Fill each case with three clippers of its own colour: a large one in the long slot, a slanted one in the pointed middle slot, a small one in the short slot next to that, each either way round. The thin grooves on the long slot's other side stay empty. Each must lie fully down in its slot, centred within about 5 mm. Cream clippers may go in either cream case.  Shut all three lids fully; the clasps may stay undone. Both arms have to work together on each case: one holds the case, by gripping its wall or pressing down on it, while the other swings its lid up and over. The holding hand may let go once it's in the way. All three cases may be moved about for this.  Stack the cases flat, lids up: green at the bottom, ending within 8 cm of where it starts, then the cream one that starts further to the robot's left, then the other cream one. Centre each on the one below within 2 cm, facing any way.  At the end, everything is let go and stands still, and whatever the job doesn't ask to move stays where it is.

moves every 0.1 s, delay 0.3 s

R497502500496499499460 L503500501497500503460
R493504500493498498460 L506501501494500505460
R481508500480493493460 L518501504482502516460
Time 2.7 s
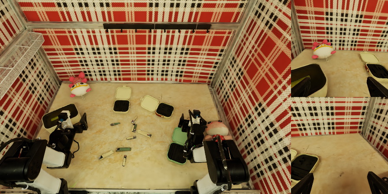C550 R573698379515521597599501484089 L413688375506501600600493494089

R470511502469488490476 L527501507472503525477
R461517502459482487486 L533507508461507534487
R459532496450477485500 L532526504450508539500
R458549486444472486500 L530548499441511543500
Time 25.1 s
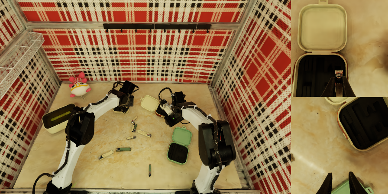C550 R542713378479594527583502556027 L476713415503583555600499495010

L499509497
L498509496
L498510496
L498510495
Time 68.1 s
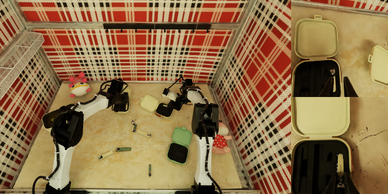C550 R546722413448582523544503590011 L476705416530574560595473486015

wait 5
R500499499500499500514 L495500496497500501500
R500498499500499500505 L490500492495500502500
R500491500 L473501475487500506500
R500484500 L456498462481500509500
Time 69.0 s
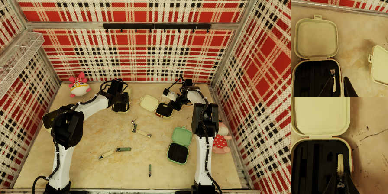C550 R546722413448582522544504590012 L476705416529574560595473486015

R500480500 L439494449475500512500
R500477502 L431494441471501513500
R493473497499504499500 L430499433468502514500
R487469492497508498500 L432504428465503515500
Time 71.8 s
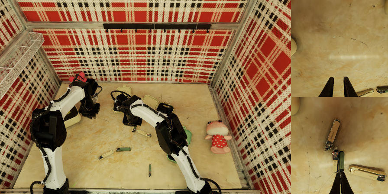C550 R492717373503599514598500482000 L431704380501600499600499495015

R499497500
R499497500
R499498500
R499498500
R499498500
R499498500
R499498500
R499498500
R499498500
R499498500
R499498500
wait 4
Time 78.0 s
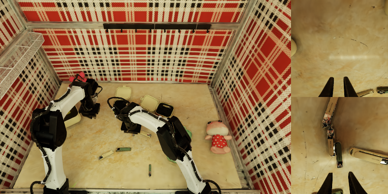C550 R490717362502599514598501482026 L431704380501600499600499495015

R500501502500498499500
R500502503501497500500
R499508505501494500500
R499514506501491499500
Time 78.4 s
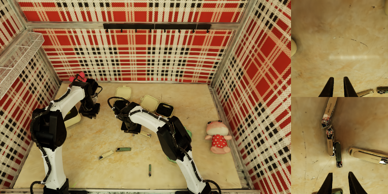C550 R490716362502599514598501481026 L431704380501600499600499495015

R499517505501492499500
R500520503500493499500
R500521501499495498500
R501520500499496498500
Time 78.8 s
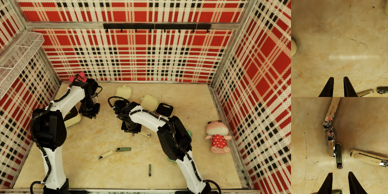C550 R490717364501599515599501485026 L431704380501600499600499495015

R500521500499497498500
R501524499498497498500
R502523499498498498500
R502523498498498498500
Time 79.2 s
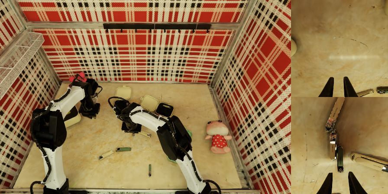C550 R490718364500599516599502488026 L431704380501600499600499495015

R502522498498498498500
R502520498498498498500
R501519498498498498500
R501518498498498497500
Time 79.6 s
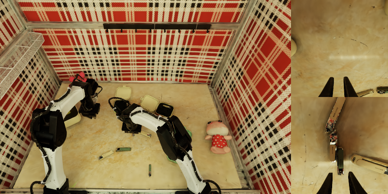C550 R490720365500599517599502488026 L431704380501600499600499495015

R502518497497498497500
R502516497497498497500
R502512497498498498500
R500505499
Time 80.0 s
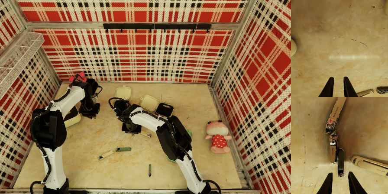C550 R490721365500599517599502488026 L431704380501600499600499495015

hold
R498499501
R499499500
hold
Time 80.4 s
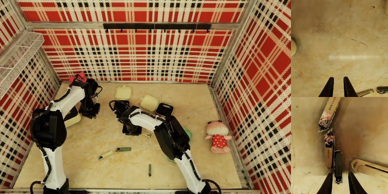C550 R491725364502599514599500490026 L431704380501600499600499495015

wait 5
R499499500500500500475
R499499500500500500475
R500499500500500500489
R500499500500501500489
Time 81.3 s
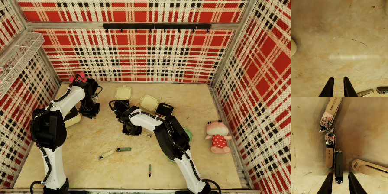C550 R491725364502599515600500490019 L431704380501600499600499495015

R500499500500501500489
R500498500
R499496500
R500481500
R501465500
R516460492500502501490
R532460483500504501490
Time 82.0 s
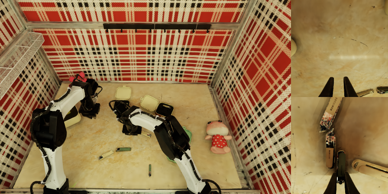C550 R491724364502599515600500490012 L431704380501600499600499495015

R553469471499506501490
R565477466499508501490
R567486465499509502490
R563491467500509503490
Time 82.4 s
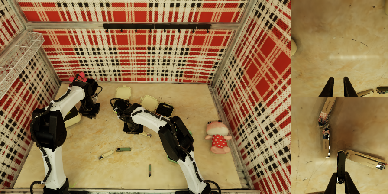C550 R495717361502599513599499489012 L431704380501600499600499495015

R560492469501508504490
R560493469501508504490
R560493469501507504490
R561495467501506503490
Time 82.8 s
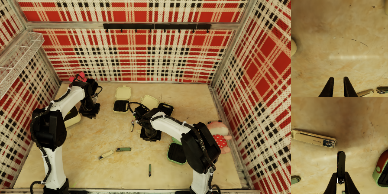C550 R518713347505600508598497479012 L431704380501600499600499495015

R560499466500505502490
R560502465500505502490
R546507472
R534512477498500501490
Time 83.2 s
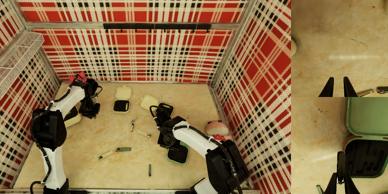C550 R539712336503600508595500468012 L431704380501600499600499495015

R516511486498497501490
R506509492499496501490
R501504498501497501490
hold
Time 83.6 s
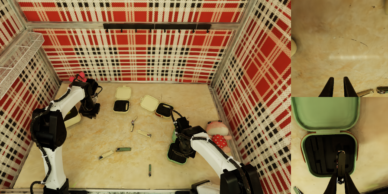C550 R555714328502600507592500461012 L431704380501600499600499495015

hold
hold
hold
hold
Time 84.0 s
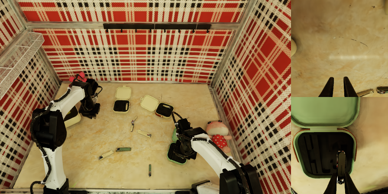C550 R555715327502600506593500464012 L431704380501600499600499495015

hold
hold
hold
hold
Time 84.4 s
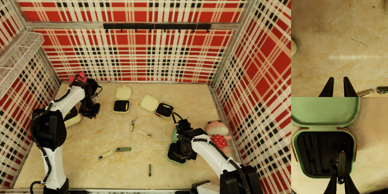C550 R555716326502600506593501464012 L431704380501600499600499495015

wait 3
R502500500
R503500501500499500490
R504502501
R504505501
R503508501500498500490
R502510501
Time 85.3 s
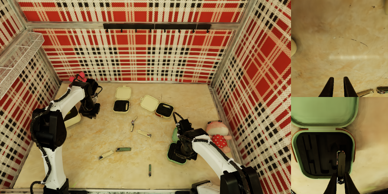C550 R556716327501600506593501464012 L431704380501600499600499495015

R501507502
R500505502
R500503502
R500503501
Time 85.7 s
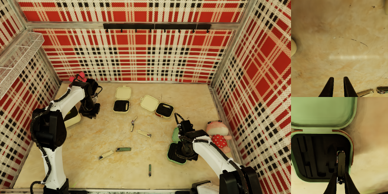C550 R557718326501600507594501465012 L431704380501600499600499495015

R500503500
R500503499
R500502499
hold
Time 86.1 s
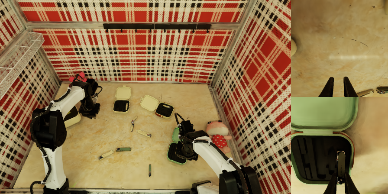C550 R557718327501600508594502466012 L431704380501600499600499495015

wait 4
R500502500
R500504500
R500507500
R500509501
R500508501
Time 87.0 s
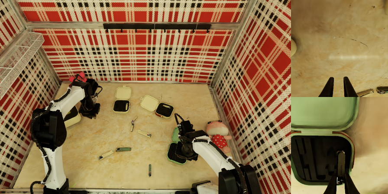C550 R557719327501600507594501466012 L431704380501600499600499495015

R500506502
R500502503
R500501502
hold
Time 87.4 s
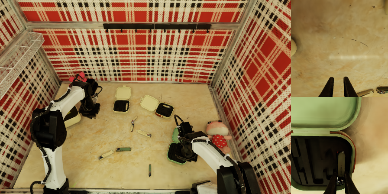C550 R558722326501600506594501466012 L431704380501600499600499495015

hold
hold
hold
R500499501501499500514
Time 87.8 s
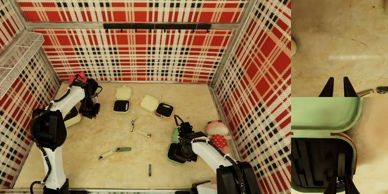C550 R557722327501600506594501466012 L431704380501600499600499495015

R500498501501499500506
R500491501
R500484500
R500480500
R499477502
R492475499500499500500
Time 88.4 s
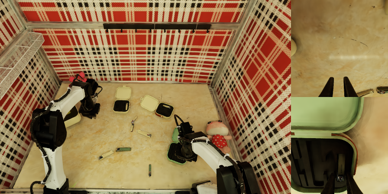C550 R557722327501600507594501466017 L431704380501600499600499495015

R485474495499497500500
R464478485498493500509
R447484476497490500509
R435490469495489500505
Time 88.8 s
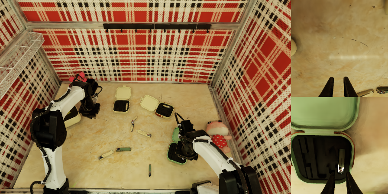C550 R557717327501600507595502467017 L431704380501600499600499495015

R432493468495491499500
R431497470495493500500
R431499470495493501500
R446502478497497501500
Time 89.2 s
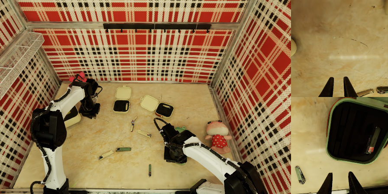C550 R539714320499600504599501487026 L431704380501600499600499495015

R458505486498499502500
R476503494500503502500
R486501500501504502500
R491497502501503502500
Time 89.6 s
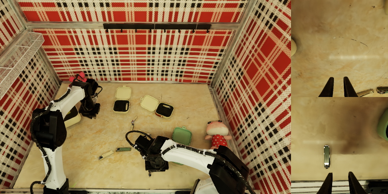C550 R519716310501600498600499502026 L431704380501600499600499495015

R493496501
R495496500
R495496500
R495496500
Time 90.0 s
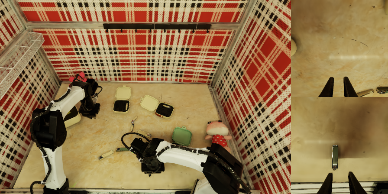C550 R515717310500600497600500500026 L431704380501600499600499495015

R496496500
R498498500
hold
hold
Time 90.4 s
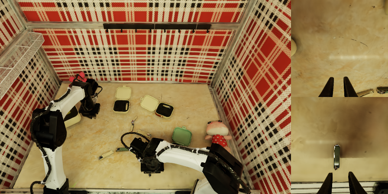C550 R514717310499600498600501499026 L431704380501600499600499495015

hold
R500501499500501499500
R499503498500502500500
R498508497500504500500
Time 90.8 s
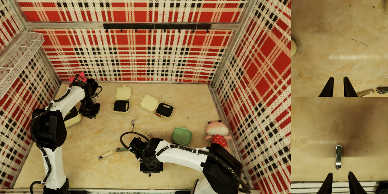C550 R514716310499600498600501498026 L431704380501600499600499495015

R497514497500505500500
R497518497500505500500
R500520498500503500500
R502518499
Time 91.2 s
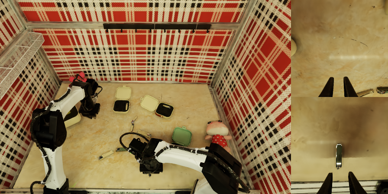C550 R513717309499600498600501496026 L431704380501600499600499495015

R501515500
R501512500
R502510499
R503508499
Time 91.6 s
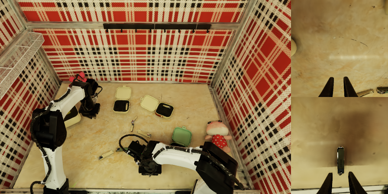C550 R512721309499600498600500494026 L431704380501600499600499495015

R503507498
R504507498
R505506498
R505506498
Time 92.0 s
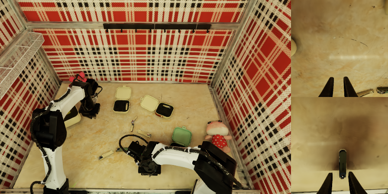C550 R512723309498600498600501493026 L431704380501600499600499495015

R504505498
R501502500
R500501500
hold
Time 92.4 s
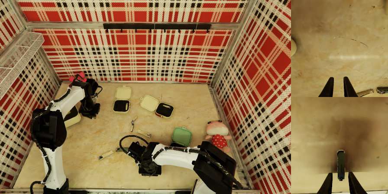C550 R513724309499600498600501493026 L431704380501600499600499495015

hold
hold
hold
R501500500500500499474
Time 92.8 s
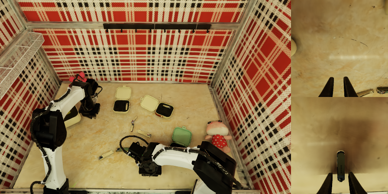C550 R512724309499600498600501493026 L431704380501600499600499495015

R501500500500500499475
R501500500500500499490
R501500500500500499490
R501500500500500499490
R501499500
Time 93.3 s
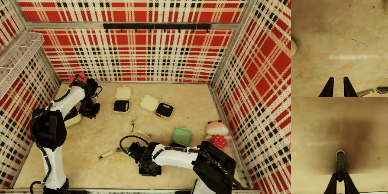C550 R513724309499600498600501493011 L431704380501600499600499495015

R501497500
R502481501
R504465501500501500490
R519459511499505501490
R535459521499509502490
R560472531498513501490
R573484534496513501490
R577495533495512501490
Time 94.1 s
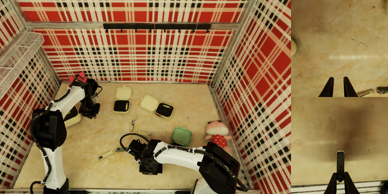C550 R515717310499600497599500490011 L431704380501600499600499495015

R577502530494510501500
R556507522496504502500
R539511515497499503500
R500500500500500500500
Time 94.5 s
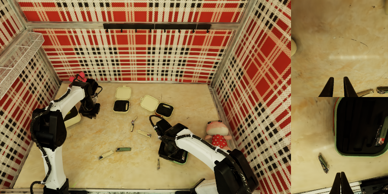C550 R539712323498600494594500465000 L431704380501600499600499495015

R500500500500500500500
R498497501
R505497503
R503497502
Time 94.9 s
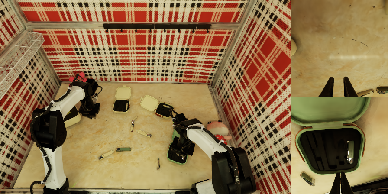C550 R550715327498599490591498459000 L431704380501600499600499495015

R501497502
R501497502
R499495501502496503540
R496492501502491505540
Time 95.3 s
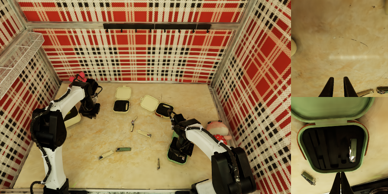C550 R550715327498599490591498458000 L431704380501600499600499495015

R487488498506475513540
R478483495509460521540
R470485493514446527533
R466491491517439529514
R463497491522435530500
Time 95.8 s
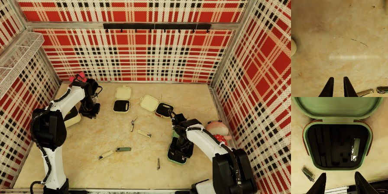C550 R549713327493599491595504470056 L431704380501600499600499495015

R460497494528434531500
R459495496535434531500
R457492499541435532500
R457494500545438530500
